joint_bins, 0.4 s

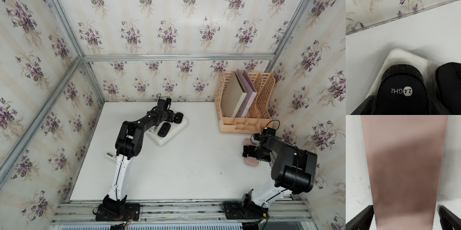R joints -26 96 50 -35 -1 -11, 274 -424 24, 17 -4 -98, -25 -97 0, 89. L joints -22 137 105 -14 -1 0, 572 72 56, 64 -25 -72, -36 -93 0, 70. Camera -127 49 895, 64 -1 -77, -1 -100 0

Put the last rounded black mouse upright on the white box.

127 129 128 128 128 126 254 128 120 140 104 130 131 201
